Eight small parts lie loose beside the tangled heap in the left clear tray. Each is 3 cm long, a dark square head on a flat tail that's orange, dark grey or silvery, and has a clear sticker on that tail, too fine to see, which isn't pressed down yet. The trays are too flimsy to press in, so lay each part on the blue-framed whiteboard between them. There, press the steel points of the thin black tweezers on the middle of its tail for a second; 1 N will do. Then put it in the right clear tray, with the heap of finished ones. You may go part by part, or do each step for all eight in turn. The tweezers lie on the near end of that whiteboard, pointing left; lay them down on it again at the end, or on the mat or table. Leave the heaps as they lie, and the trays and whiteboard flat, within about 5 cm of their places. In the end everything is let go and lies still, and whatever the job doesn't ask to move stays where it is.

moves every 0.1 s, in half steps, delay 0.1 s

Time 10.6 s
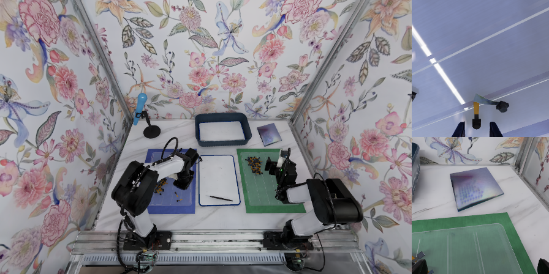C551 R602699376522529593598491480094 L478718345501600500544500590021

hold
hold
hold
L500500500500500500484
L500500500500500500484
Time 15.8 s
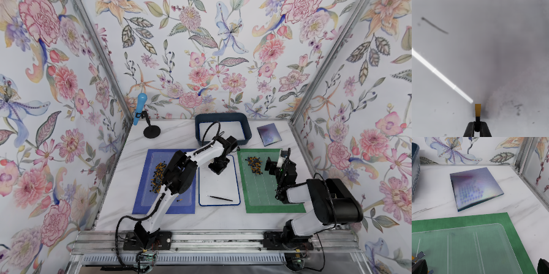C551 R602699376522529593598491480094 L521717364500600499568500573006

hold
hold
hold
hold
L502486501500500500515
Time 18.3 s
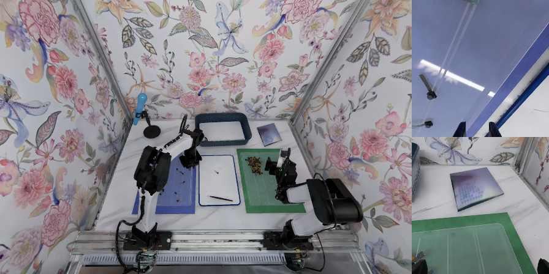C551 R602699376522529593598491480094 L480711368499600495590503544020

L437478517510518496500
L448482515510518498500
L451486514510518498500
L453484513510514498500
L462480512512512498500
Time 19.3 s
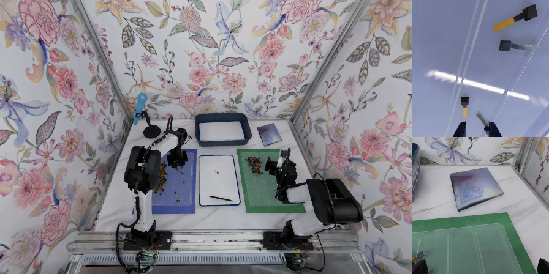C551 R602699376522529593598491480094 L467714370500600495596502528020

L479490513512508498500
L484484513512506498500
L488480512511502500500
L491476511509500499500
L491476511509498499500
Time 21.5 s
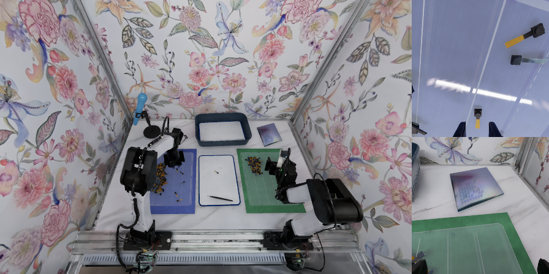C551 R602699376522529593598491480094 L463715372501600501597499525020

L501526498
L501524498
L501520498
L502520496
L500520496
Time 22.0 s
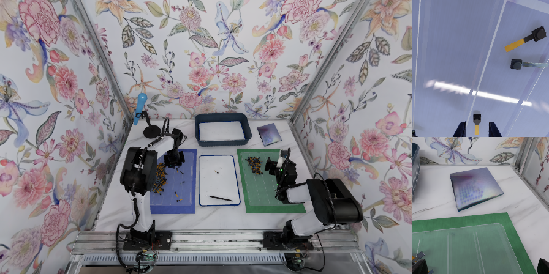C551 R602699376522529593598491480094 L463716372501600502597499525020

L500520494
L500520494
L500518494
L500514496
L501506498
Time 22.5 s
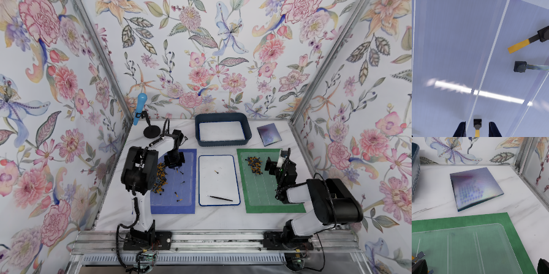C551 R602699376522529593598491480094 L463718371500600500597500525020

hold
hold
hold
L502500501500500500486
L500500500500500500486
L500500500500500500493
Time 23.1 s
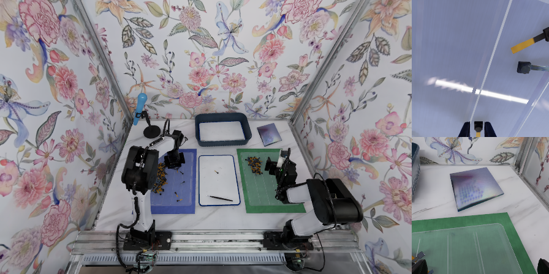C551 R602699376522529593598491480094 L463718371500600499597500525006

hold
hold
hold
L502500501500500500506
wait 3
L500488500
L500476500
L500462500
L502448501
L513444499503492499500
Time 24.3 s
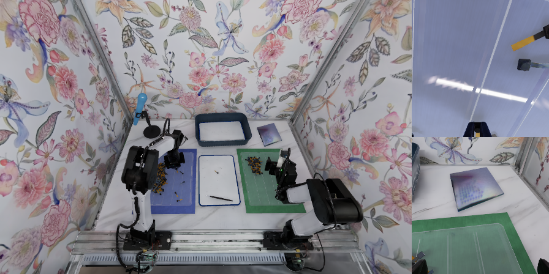C551 R602699376522529593598491480094 L463716371500600498597500525006

L524442495503484499500
L545442486503476499500
L568440483503474499500
L584446481505474498500
L588456481505472498500
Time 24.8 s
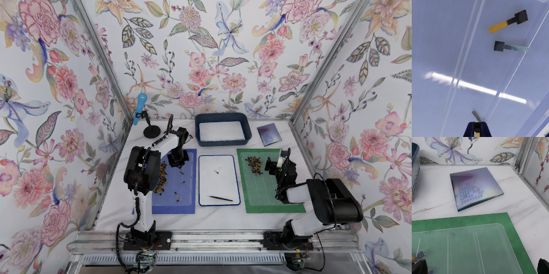C551 R602699376522529593598491480094 L472711370500600498594501533006

L582466480505472498500
L582472480503472499500
L584478481503472499500
L582484480500472500500
L583494478497472501500
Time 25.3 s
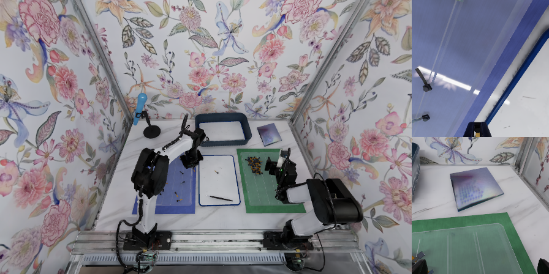C551 R602699376522529593598491480094 L490707366501600501590499544006

L582496476496472500500
L579494477497472501500
L582492476497472501500
L582490474497472501500
L578492474497472501500
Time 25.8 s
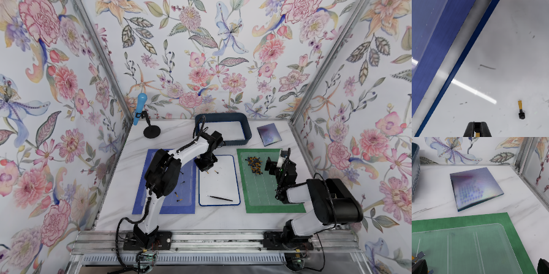C551 R602699376522529593598491480094 L508708363501600501584499555006

L570502473496472500500
L560508475495472502500
L545510480495474502500
L534514482495472502500
L524514484496472500500
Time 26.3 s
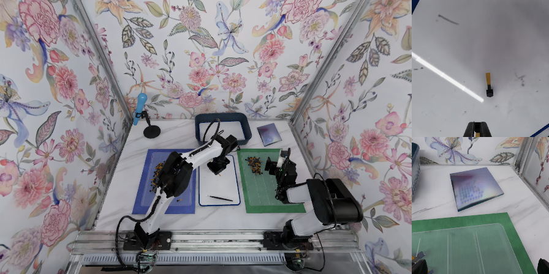C551 R602699376522529593598491480094 L521710360501600501576499565006

L514508486497476501500
L510510491498484499500
L509512495498490499500
L506516496
L505520493
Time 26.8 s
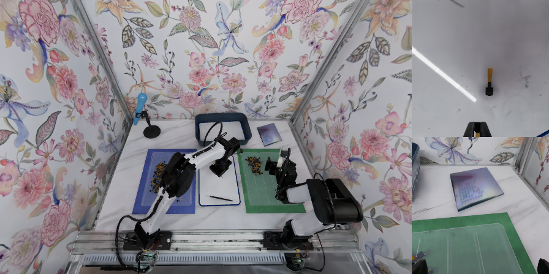C551 R602699376522529593598491480094 L522712359500600500570499572006

L503522493
L499524491
L500526489
L500522489
L501514492
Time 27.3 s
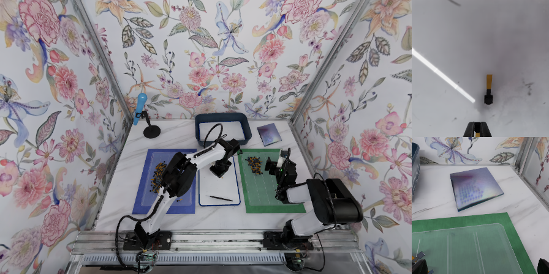C551 R602699376522529593598491480094 L523716360500600500569499572006

L502510490
L500508489
L500508489
L498508488
L500506489
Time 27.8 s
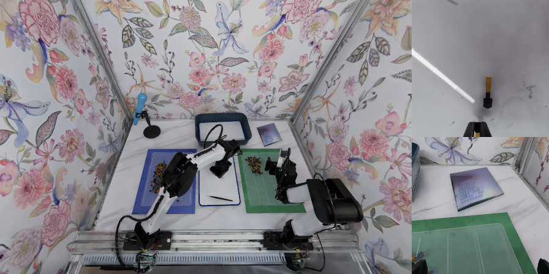C551 R602699376522529593598491480094 L523716360500600501569499572006

L499504491
L500502496
hold
hold
hold
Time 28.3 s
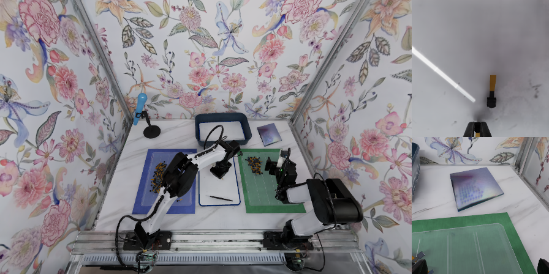C551 R602699376522529593598491480094 L523717359500600500569500573006

hold
L498488499500500500515
L498476499500500500515
L498462499500500500510
L499448502
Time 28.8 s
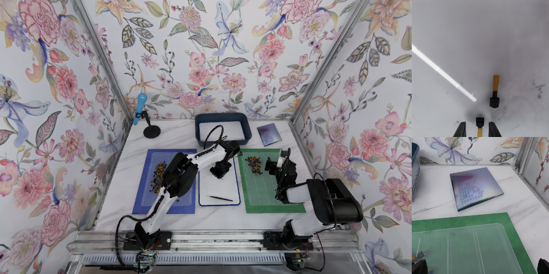C551 R602699376522529593598491480094 L522717358499600498569502573020

L492444510
L480448511
L452452510
L428448516504500495500
L408448518507500494500
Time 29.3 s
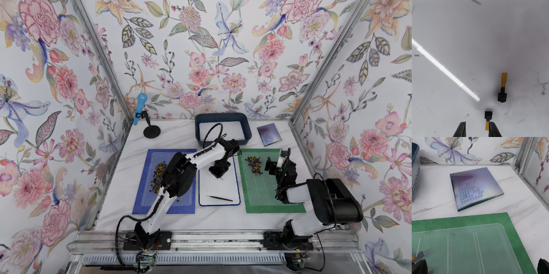C551 R602699376522529593598491480094 L517714357496600495568506573020

L409450525510502491500
L424458527513506490500
L428464526513508490500
L428468528512508492500
L428468526512508492500
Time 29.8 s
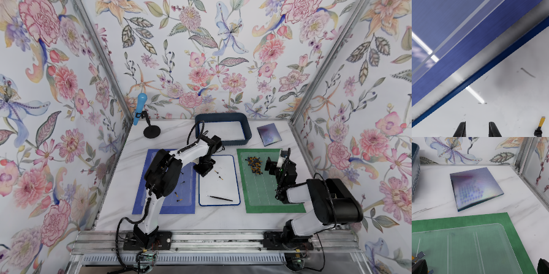C551 R602699376522529593598491480094 L498711358497600493566507575020

L425468529514506493500
L422468526514508493500
L424468527514508493500
L433474526514508493500
L446480525514508493500
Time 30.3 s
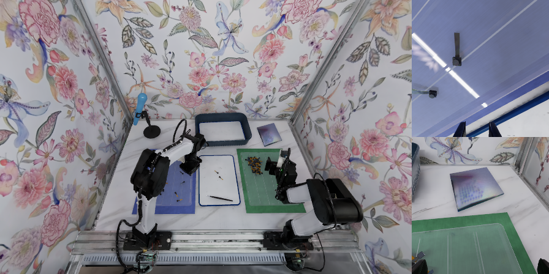C551 R602699376522529593598491480094 L482711360498600493566506575020

L458486522513508495500
L467484521513508495500
L476480522515508495500
L483480521515506495500
L487482521515506495500
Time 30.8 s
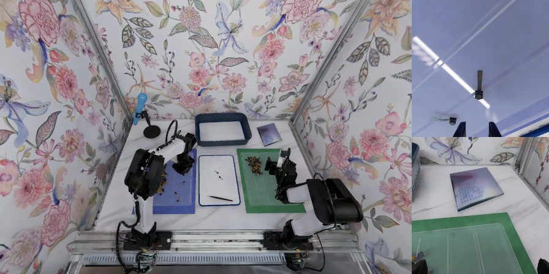C551 R602699376522529593598491480094 L475713361499600493567506574020

L487486521514504497500
L485488520514504497500
L485490520514502497500
L487488521514502497500
L491482522514502497500
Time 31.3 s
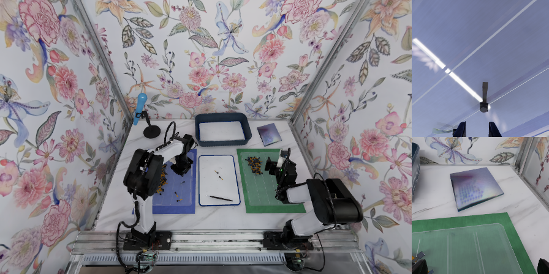C551 R602699376522529593598491480094 L473716360499600493567506574020

L493478521514504497500
L493476521514504497500
L494476519512502496500
L495476517512502496500
L495476517512502498500
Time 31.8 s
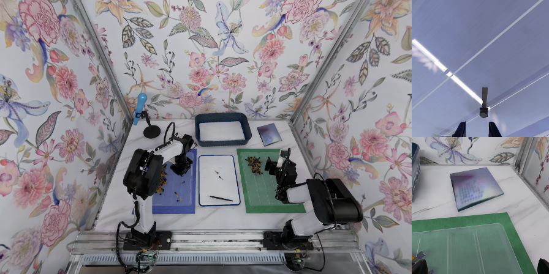C551 R602699376522529593598491480094 L473716361500600494567504574020

L496478516512502498500
L497484512507502499500
L497494507
L497500503
hold
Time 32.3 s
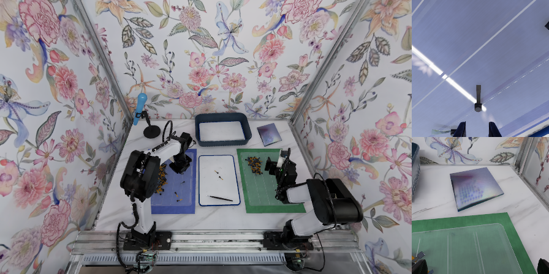C551 R602699376522529593598491480094 L473713363501600499568500573020

hold
L499510502501504503500
L499516502502506501500
L500518500500506500500
L502520496
L501522498
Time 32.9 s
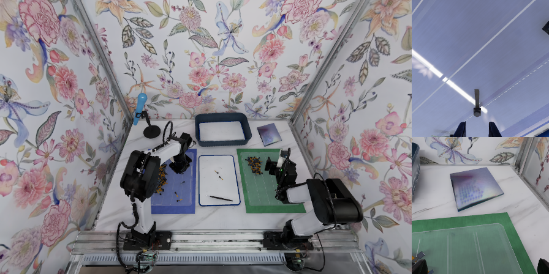C551 R602699376522529593598491480094 L472714364501600500570499571020

L502526496
L500528496
L500528496
L500524496
L500524494
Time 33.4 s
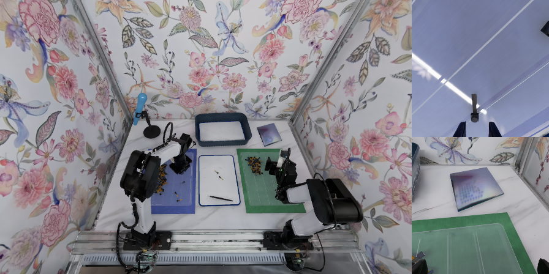C551 R602699376522529593598491480094 L472715364502600502570497571020

L499522493495500502500
L499522491493500501500
L498522490492500503500
L498520490492500503500
L499518491495500502500
